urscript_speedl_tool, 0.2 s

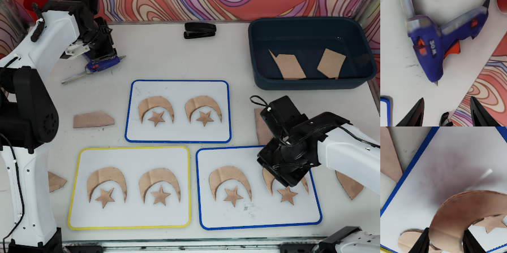R 196 672 214, -5 100 6, 70 8 -71, 41. L -249 634 580, 4 90 44, -31 -41 86, 58. Camera 718, -1 89 45, 100 1 0

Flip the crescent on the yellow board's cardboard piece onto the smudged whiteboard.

speedl(in_tool([0.003, 0.001, 0.014, -0.07, 0.01, 0.06]), a=5) # right
rq_move(176) # right
speedl(in_tool([0.000, 0.003, 0.012, 0.03, 0.07, -0.03]), a=5) # left
rq_move(103) # left
